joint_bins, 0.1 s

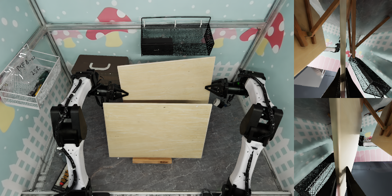R joints -16 131 123 -83 -80 106, 472 -266 250, 27 95 -18, -91 31 28, 19. L joints 0 124 114 -77 79 -110, 428 146 247, 3 -98 -21, 94 10 -32, 8. Camera -122 44 880, 64 0 -77, 0 -100 0

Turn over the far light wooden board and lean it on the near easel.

128 116 124 125 128 119 40 131 121 129 125 128 137 7
